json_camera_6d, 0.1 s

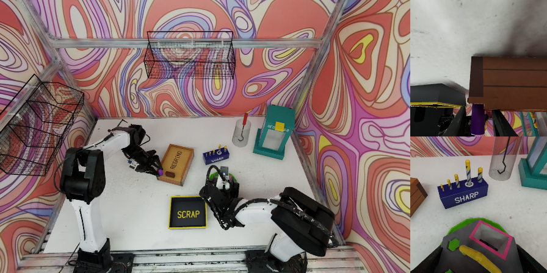R 76 187 876, 11 -41 91, 99 7 -8, 79. L -207 156 914, 55 65 52, 28 -73 62, 28. Camera 874, 0 -64 -77
{"right": {"position": [0.076, 0.187, 0.876], "rotation": [0.031, -0.910, -0.413, 0.994, 0.072, -0.083], "gripper": 0.079}, "left": {"position": [-0.207, 0.156, 0.914], "rotation": [-0.786, 0.201, 0.584, 0.276, -0.732, 0.622], "gripper": 0.028}}

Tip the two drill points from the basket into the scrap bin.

{"right": {"position": [0.065, 0.164, 0.839], "rotation": [0.083, -0.930, -0.359, 0.993, 0.109, -0.051], "gripper": 0.038}, "left": {"position": [-0.205, 0.153, 0.910], "rotation": [-0.776, 0.208, 0.595, 0.274, -0.739, 0.616], "gripper": 0.030}}
